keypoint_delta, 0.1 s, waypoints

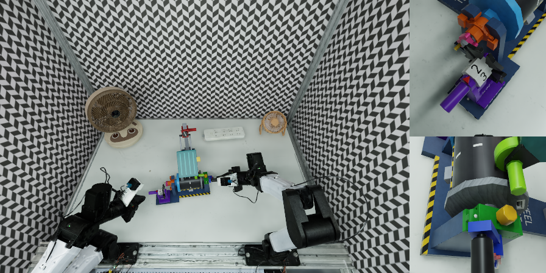R 60 770 387, -85 49 20, -9 -51 86, 14. L -253 725 284, 52 64 57, 73 0 -68, 0. Camera 871, -1 77 64, 100 1 0

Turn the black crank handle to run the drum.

R501521491500496510502511486 L500501499500499502500499502
